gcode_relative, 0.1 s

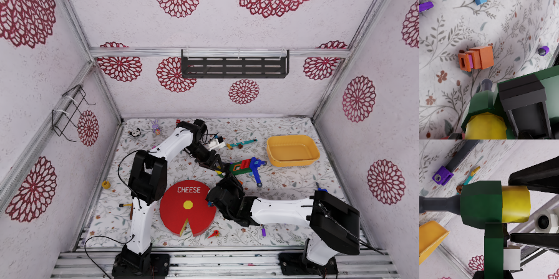R 295 -30 146, 95 -8 -29, 27 65 71, 12. L 338 20 124, -28 -66 -70, -51 -52 69, 41. Camera -129 61 885, 64 -1 -77, -1 -100 0

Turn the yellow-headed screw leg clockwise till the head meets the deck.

T1 G91 G1 X-0.2 Y-0.6 Z0.0 A0.0 B0.0 C0.0 S0.0
T2 G91 G1 X2.0 Y5.5 Z5.1 A0.3 B-0.1 C0.2 S42.0
